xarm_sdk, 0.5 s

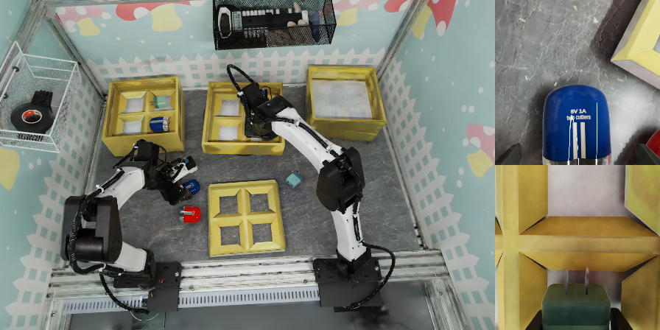R 429 -48 150, 40 4 -92, -5 -100 -7, 40. L 275 213 44, 16 -45 -88, -85 -52 11, 78. Camera -121 2 979, 45 -1 -89, -2 -100 0
right.set_servo_cartesian([428.6, -48.2, 150.0, -175.9, -23.3, -4.3])
right.set_gripper_position(373)
left.set_servo_cartesian([275.2, 212.8, 44.2, 172.7, -27.9, -55.0])
left.set_gripper_position(727)

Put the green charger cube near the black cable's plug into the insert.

right.set_servo_cartesian([428.6, -48.2, 149.9, -175.9, -23.3, -4.2])
right.set_gripper_position(274)
left.set_servo_cartesian([279.1, 205.1, 25.0, 172.9, -27.4, -55.2])
left.set_gripper_position(729)
